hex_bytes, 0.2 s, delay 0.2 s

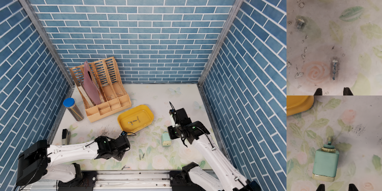R 177 728 335, -9 91 41, 97 -2 25, 30. L -138 850 260, 13 95 28, 89 1 -45, 22. Camera 901, 0 77 63, 100 -1 0

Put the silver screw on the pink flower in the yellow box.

7CC8297D0808825801AF28017FE8198007D080AC3D
